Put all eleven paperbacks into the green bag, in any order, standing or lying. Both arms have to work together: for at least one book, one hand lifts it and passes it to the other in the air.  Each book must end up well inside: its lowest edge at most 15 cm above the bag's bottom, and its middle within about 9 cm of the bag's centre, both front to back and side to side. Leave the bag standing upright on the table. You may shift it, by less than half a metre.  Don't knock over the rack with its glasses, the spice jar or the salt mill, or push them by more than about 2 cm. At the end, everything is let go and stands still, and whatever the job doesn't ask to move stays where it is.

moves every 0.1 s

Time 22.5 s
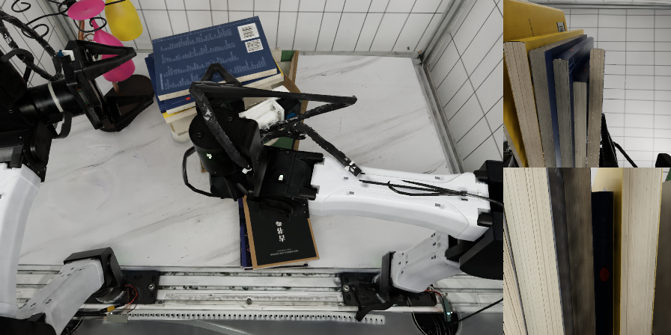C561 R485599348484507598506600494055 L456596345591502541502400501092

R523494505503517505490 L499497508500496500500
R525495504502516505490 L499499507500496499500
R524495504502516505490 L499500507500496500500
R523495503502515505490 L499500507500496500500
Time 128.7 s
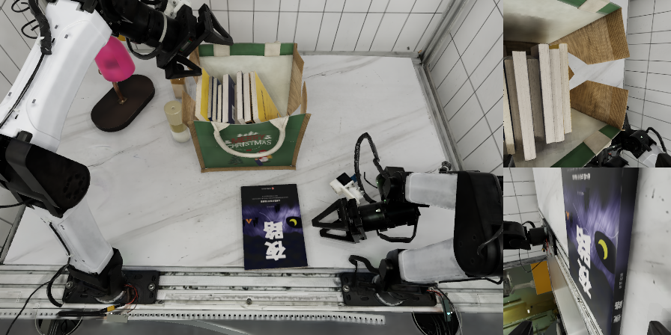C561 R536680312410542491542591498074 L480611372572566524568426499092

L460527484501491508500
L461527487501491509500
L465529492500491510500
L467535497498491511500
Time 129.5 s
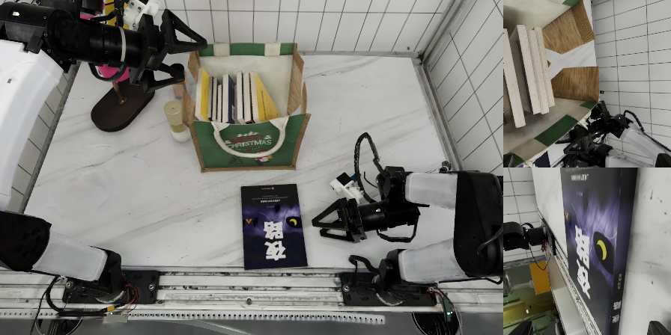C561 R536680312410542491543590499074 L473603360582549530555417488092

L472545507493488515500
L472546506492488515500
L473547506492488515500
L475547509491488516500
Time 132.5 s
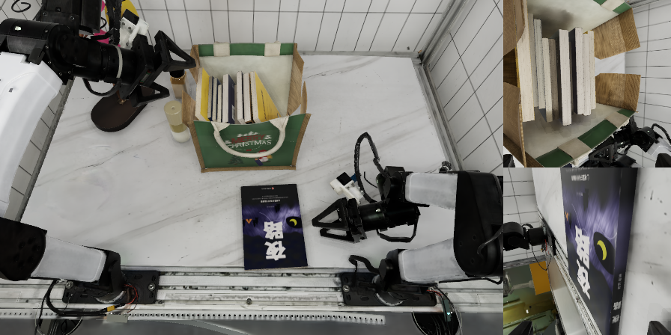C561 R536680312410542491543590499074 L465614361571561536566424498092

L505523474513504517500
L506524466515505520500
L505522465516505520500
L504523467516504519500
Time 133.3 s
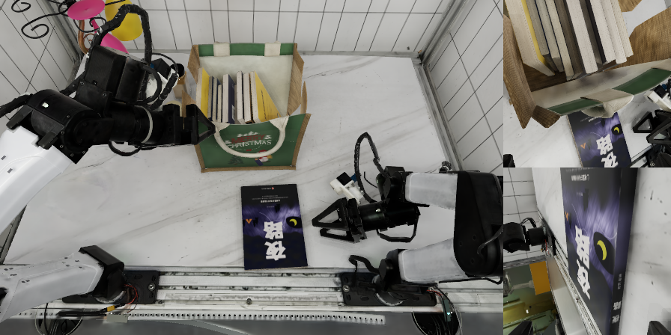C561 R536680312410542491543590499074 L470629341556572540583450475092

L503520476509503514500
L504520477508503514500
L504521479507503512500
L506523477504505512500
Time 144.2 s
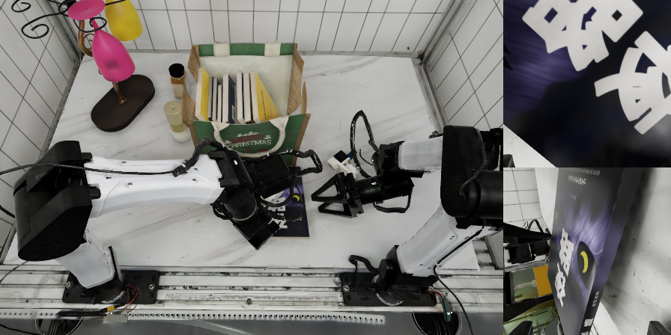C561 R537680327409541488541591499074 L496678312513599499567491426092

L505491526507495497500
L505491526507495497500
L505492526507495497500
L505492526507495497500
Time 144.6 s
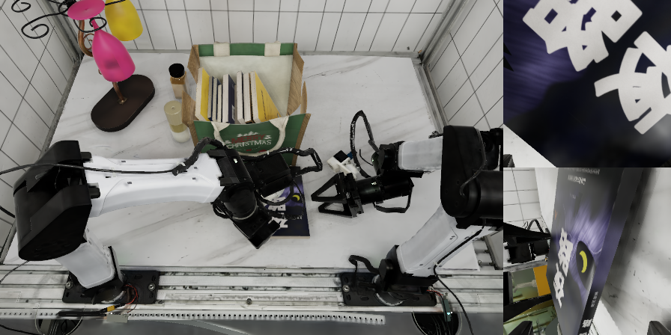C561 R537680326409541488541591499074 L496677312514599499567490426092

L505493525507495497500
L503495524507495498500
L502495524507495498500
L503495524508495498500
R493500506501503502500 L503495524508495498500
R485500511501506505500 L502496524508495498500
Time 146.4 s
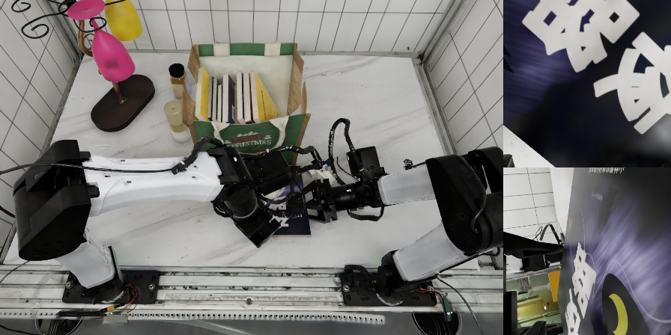C561 R522681324406532489533594494046 L497677313515599498566489426093

R501500503503502500465 L502495524508495498500
R500499503504501501486 L503496523508495498500
R500497504505501501492 L503496523508495498500
R500496504505500502500 L504495524508495498500
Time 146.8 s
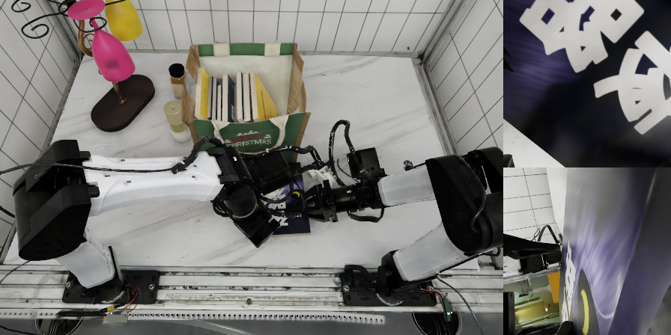C561 R522681324406533490534594493024 L496677313514599498567489426093

R500496504505500501500 L504495524508495498500
R500496504505500501500 L504495524508495498500
R499494503504500502482 L504498513507497498500
R499493503503500502482 L503500502507498498500
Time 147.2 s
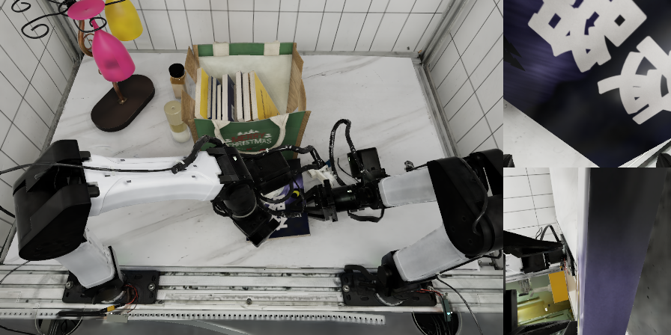C561 R522680324406532490533594495014 L496677314514599501567491427093

R499493502503500502485 L502503490506501498500
R499492501501500502489 L498506470500505499500
R499491500501500503488 L487498466498507500500
R499490499500500504489 L479488471497507500500
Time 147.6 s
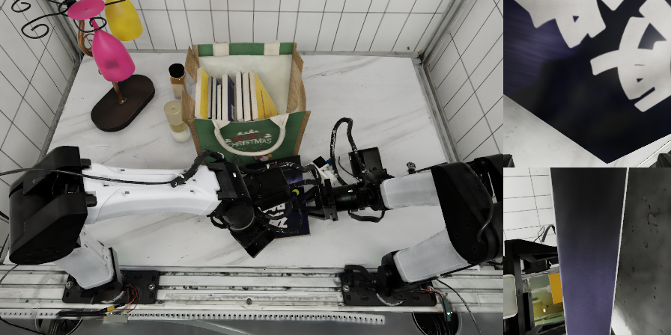C561 R522679324405532491532595496013 L493680309511599504565496424093

R499486497500499506490 L470478482498504498500
R498481495500499509490 L464473488498502497500
R498482495500498508490 L472480490497502498500
R498480494500497509490 L477482495499498494500
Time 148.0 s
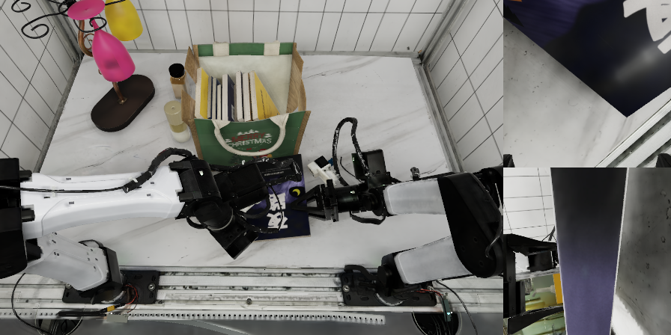C561 R522676323404528492528596497013 L485672308515599506566495425093

R498479494499497509490 L481484498501495490500
R498477493498497509490 L477480500503492486500
R499476491496498510490 L478474503505489481500
R496470485493498508490 L480473505505488479500
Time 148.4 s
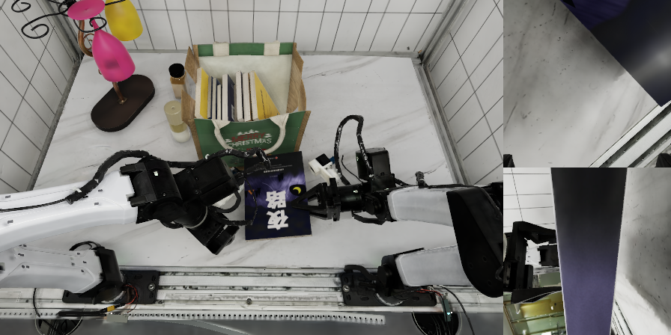C561 R522671321403522492522597497013 L476666309526596513572490431093

R493465479491498507490 L479476505505488480500
R490458476492499505490 L482478503504489481500
R488457476492501504490 L485479501503491481500
R490466482491503501490 L491483499501494484500
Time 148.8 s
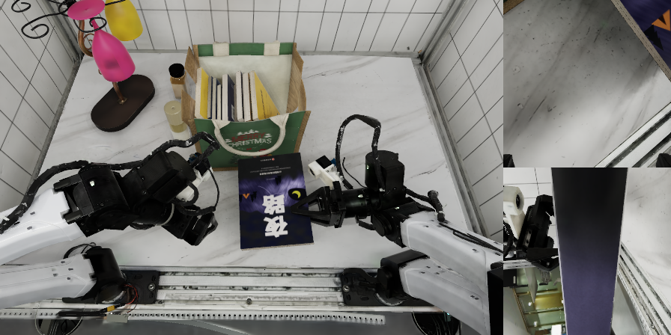C561 R519658313402515489516599498013 L468659312540588526579482441093

R492467491491509500490 L494484498499495484500
R493468499491513498490 L496484496498496483500
R494470503492515498490 L497485494498497483500
R494464508495517499490 L500483493497498482500
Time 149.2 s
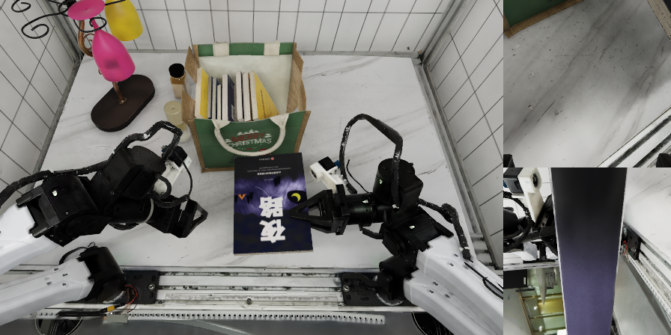C561 R516648307401514494514599495013 L464655314549581533581472449093

R495459513497520500490 L503482493496499482500
R496453515499521500490 L504482493496499481500
R498450516501522502490 L506482493495500481500
R499448518502523503490 L508481492495501480500
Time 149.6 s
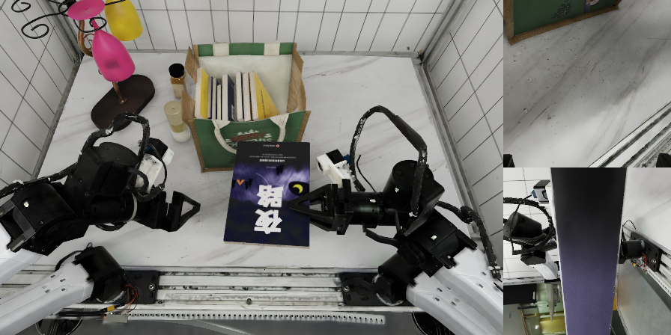C561 R515634307401512505512599495013 L462650315557574536580459456093

R499449519503523503490 L510480493495501480500
R501460519502520503490 L511482492496503483500
R502457520503521505490 L512480493497503482500
R502453521504522506490 L512478494497503481500
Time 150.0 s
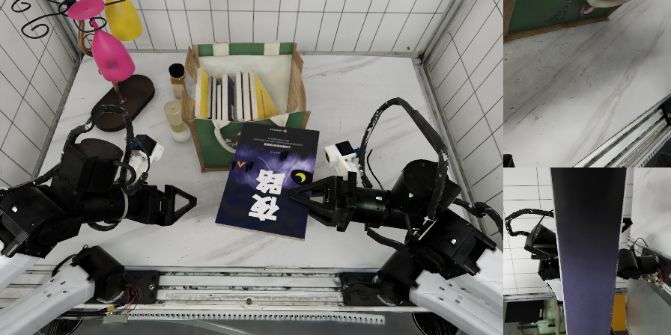C561 R513625308402511518510599495013 L462647315564569536577448463093

R500444519505522508490 L512474496497501479500
R499436524507524511490 L512469496497500475500
R498435531507528513490 L512465497496499473500
R495444540505531512490 L511461498496498471500
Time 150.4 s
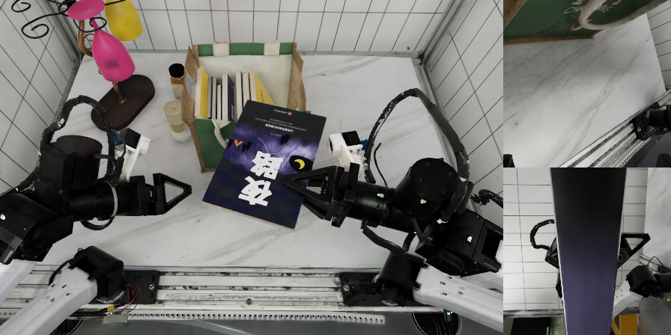C561 R510614309405508530507600497013 L462641316571558539569433474093

R493448545504533513490 L512460498496499470500
R493455550504534513490 L512459497497499469500
R493460551503533513490 L511458497498499469500
R493463551503533512490 L510458497498498470500
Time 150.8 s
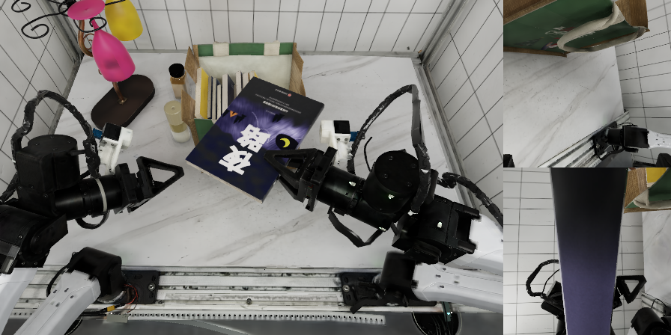C561 R504613319413510548509600496013 L462634318578544544555418485093

R492463549503532512490 L509458498498498470500
R491462547504531512490 L508457499498497470500
R491461547504531512490 L506458499498497471500
R491463547504532512490 L505457498499497472500
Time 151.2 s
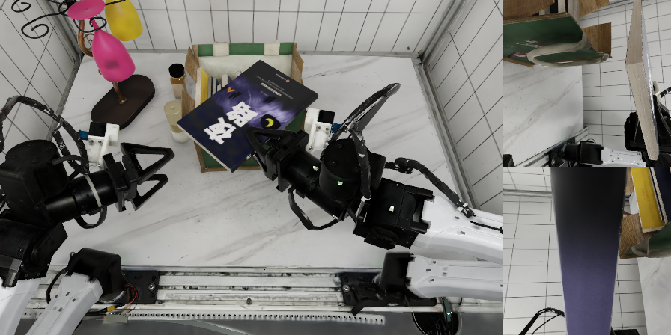C561 R496614333429513570511599493013 L463624320582524552531405496093

R491466546504532511490 L505457498501498472500
R491468546504532511490 L505458498502500475500
R492470546504532510490 L505460500504501478500
R493470544505531510490 L504461506506503483489
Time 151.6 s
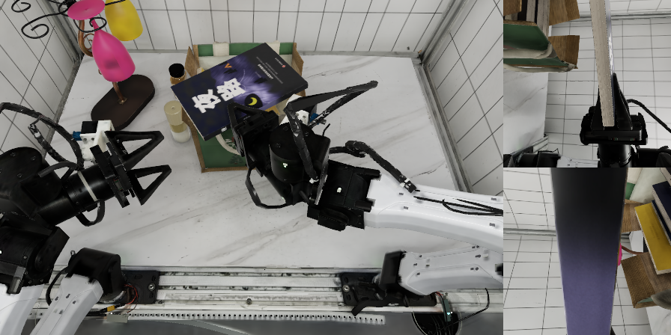C561 R490613344446512583511599492013 L463617321582510556511401501093

R494472542505530509490 L503465511507505488489
R501474530504524509490 L501469522507505493484
R508476519504518508490 L502473527507507496490
R514478511503513508490 L502471526509508498484
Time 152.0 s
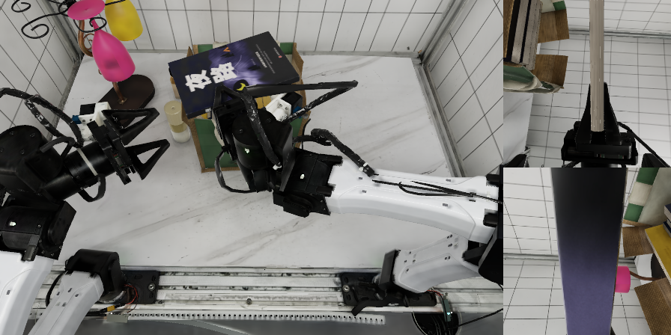C561 R485611353461510592508599493013 L462613333580505560502400507071

R513479508503510508490 L503467520512509499489
R510480507503509507490 L503465513513508500494
R509480507503508507490 L505468501513508500500
R508483506503507506490 L505473499512508500489
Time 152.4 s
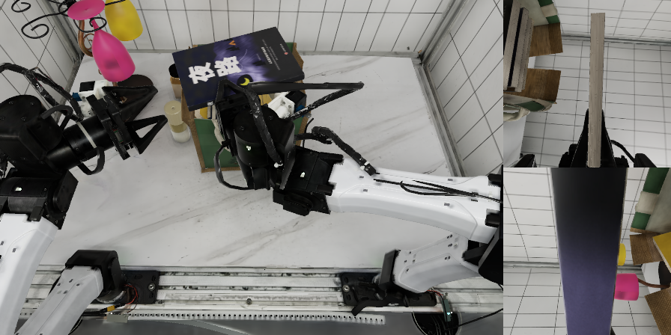C561 R487609353464507593505600494013 L460610342580505560501400506063

R506491505502505504490 L505477499510507500489
R503500503500503501490 L504479502509506501494
R500504502 L504480502508506501500
R498505500 L504480499508506501500
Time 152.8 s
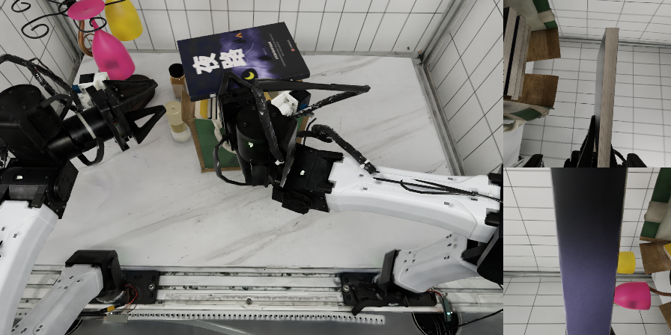C561 R489605355469504595500600496013 L460609346580505560501400507053

R498503500 L504480498509506501500
R498502499 L505480497509506501500
R499502499 L505481498509506501500
R499502499 L505481497509506501500
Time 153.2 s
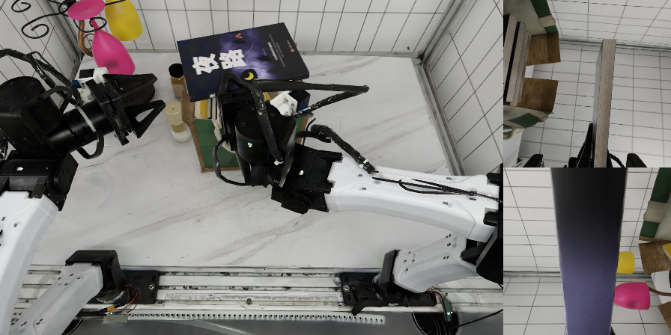C561 R488606355469504595500600496013 L459608349579505561501400508053

R499502499 L505481494510506501500
R499502499 L506481491510507501500
L506481489510507501500
L506481489510507501500
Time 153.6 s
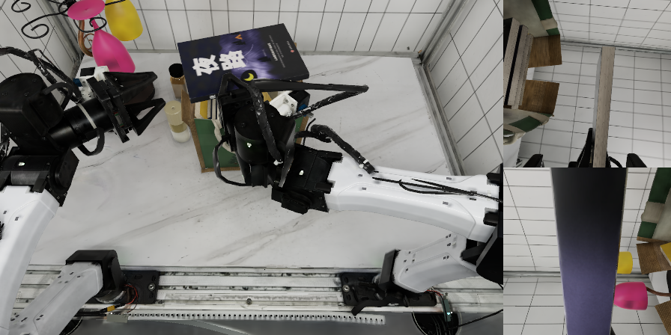C561 R488606355469505595501600496013 L459609350580506560501400509053

L506481489510507501500
L506483490509506501500
L504489493507504501500
L503494495504502501500
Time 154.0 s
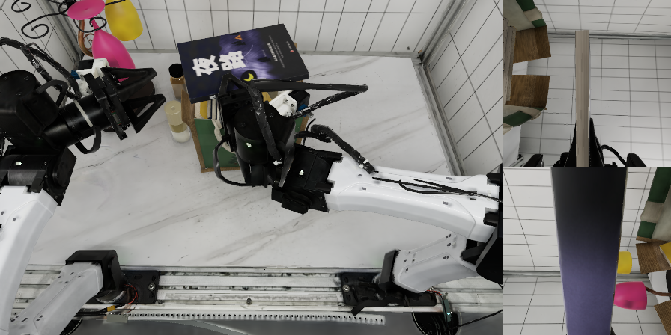C561 R488606355469505595501600495013 L460604348582502557501400501053

L501498498
hold
hold
hold
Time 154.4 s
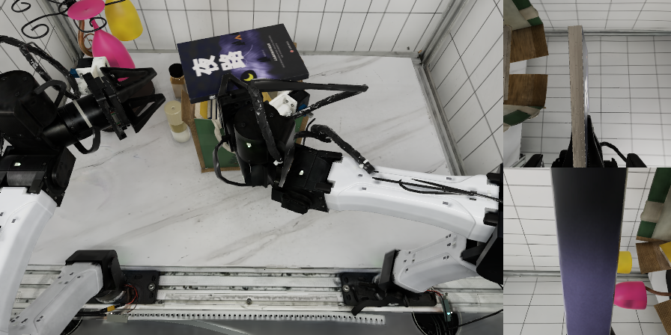C561 R488606355469505595501600495013 L460604347583501556502400499053

hold
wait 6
L503501507499500498500
L506500515
L511500522499499497500
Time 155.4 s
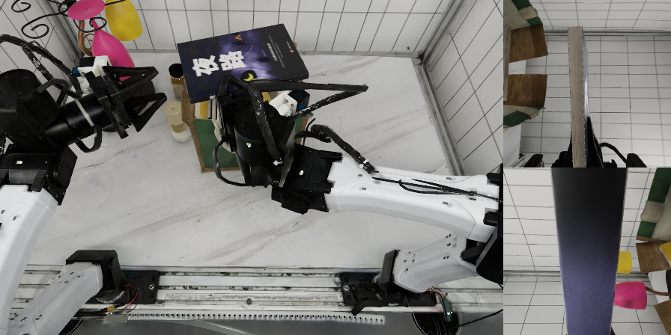C561 R488606355469505595501600495013 L461604349583501555501400500053

L514501526499498497500
L520499527500496497500
L524495527502495498500
L528490525503496498500
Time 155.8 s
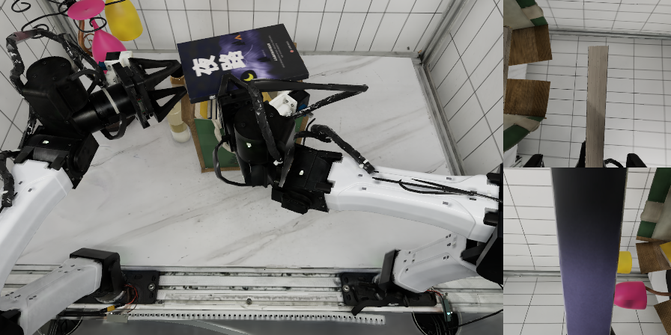C561 R488606355469505595501600495013 L470607356584503554501400504053

L529491526503497498500
L524495522502497498500
L521497518501498498500
L511496511501499498500
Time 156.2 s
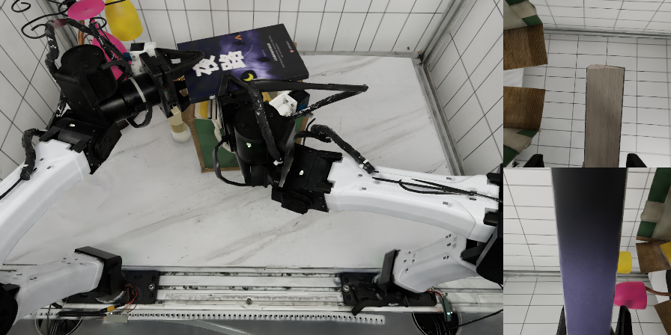C561 R488606355469505595501600495013 L479607361584504554502400505053

L505495506
L501494503501499498471
L500495502501499498471
L500496502501499498484
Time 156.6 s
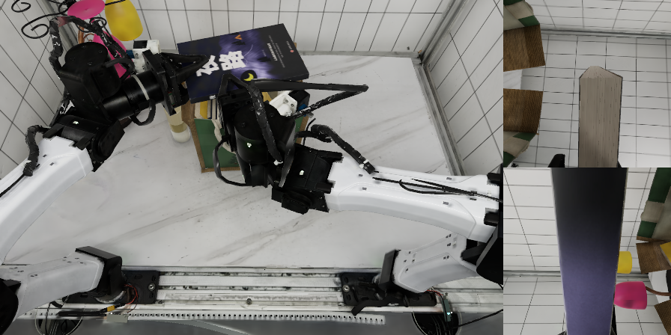C561 R488606355469505595501600495013 L479607362584503554501400504025

L500497502
L500497502
L500498502
L501499501500500499476
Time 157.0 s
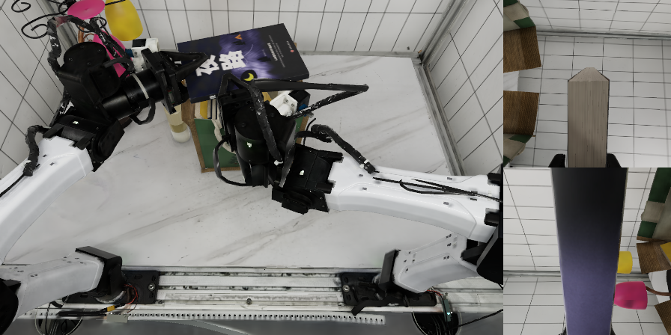C561 R488606355469505595501600496013 L479606362584501554500400503018

L501501501499500500476
L501502500499500500489
L500503501498500500489
L500503501498500500489
R498510501499500496535 L500493499502500499490
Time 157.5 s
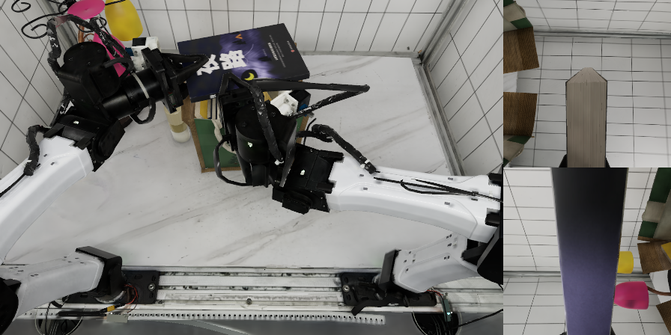C561 R489606355469504595500600496016 L480605362584501554500400502012

R497519501497500493535 L499483498505500497490
R500520498497501492532 L498480502507501497490
R503522495496502492507 L497475504510501497490
R507522487496503491500 L496478508510502499490
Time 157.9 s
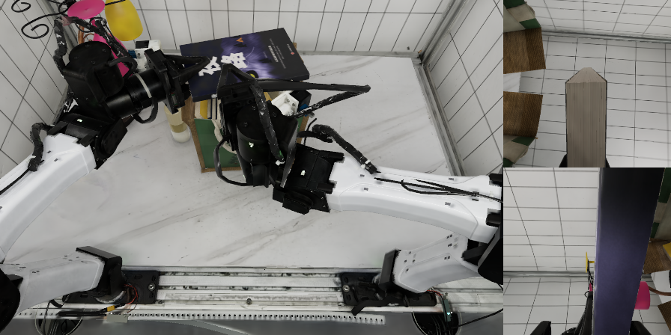C561 R489606354469504595500600496051 L480608364584503554500400506012

R510522479497503491500 L495480510509503500490
R512521470497502491500 L493481510508506504490
R513521467497501491500 L494485507506509508490
R518520467496498491507 L495485505505511512490
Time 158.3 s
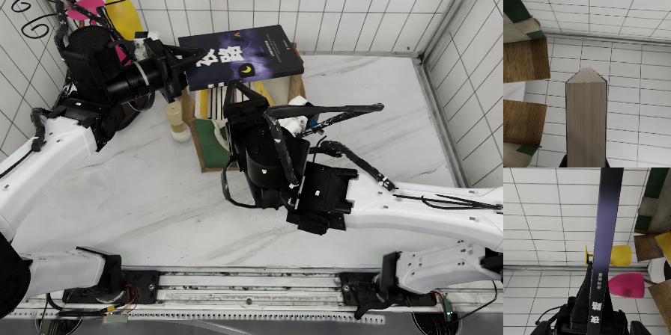C561 R492605344467504594501600496053 L478608370585508552504400508012

R523521468496495491507 L496488502504514515490
R532522473495493492516 L496489501503514516490
R536522476495491492513 L495490500503514516490
R525524484495492491507 L496494496503512512490
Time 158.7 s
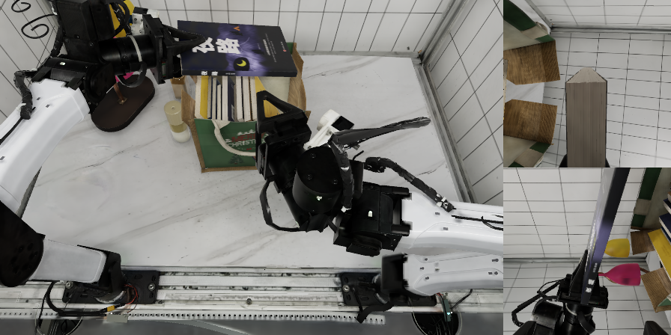C561 R504603335461504592498600495069 L476605375587521545520402508012

R522525485495490490513 L496494494502512510490
R520528484495489489512 L496494494501512510490
R518530485495490489507 L496490495502511508490
R519525485495491491511 L495487496503511507490
